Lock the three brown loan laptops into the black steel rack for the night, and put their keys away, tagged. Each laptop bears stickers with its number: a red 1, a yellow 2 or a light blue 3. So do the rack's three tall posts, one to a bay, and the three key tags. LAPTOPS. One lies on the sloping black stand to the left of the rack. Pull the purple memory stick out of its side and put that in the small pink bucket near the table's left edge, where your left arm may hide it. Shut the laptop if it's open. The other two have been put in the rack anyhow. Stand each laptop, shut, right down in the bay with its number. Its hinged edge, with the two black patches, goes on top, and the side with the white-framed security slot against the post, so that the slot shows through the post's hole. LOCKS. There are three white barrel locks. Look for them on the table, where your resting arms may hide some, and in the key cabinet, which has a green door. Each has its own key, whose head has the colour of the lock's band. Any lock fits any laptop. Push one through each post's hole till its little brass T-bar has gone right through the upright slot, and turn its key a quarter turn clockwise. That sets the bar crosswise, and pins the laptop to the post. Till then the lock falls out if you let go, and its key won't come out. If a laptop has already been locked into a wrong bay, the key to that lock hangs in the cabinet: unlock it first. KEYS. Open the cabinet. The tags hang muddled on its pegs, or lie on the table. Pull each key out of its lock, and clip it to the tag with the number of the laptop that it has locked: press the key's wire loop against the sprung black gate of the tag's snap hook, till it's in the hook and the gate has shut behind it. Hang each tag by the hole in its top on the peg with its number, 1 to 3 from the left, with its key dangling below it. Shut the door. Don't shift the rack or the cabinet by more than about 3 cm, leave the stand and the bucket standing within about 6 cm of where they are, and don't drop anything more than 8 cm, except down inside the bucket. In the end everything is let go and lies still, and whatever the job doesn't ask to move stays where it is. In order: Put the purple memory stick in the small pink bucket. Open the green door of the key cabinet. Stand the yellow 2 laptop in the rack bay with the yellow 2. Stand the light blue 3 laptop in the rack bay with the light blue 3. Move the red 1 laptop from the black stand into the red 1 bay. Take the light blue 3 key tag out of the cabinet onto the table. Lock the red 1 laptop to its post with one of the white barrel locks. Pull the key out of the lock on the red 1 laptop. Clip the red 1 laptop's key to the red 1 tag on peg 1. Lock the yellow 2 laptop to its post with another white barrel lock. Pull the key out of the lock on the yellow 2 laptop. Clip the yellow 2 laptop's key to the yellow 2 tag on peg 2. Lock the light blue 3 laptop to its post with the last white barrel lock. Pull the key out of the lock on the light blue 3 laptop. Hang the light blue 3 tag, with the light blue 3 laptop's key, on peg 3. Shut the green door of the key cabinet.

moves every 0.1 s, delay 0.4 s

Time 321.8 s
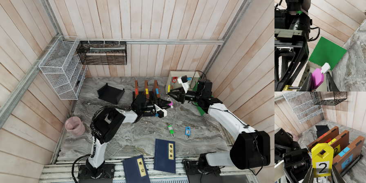C551 R552655367414530541550531581030 L555667353600494507509586450023

L488476495506500495506
L490476496505498495506
R502502503501502500490 L488478496501494496500
R505504505502504500490 L486481497497490496500
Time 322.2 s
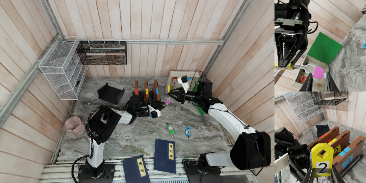C551 R552654367414529541549531581030 L546669354600496509508585448023

R512509512504509499490 L483482499492486497500
R519516517505515498490 L482485500488482497500
R524522521506519497490 L480488502485480498500
R529524525507523497490 L481491502483480499500
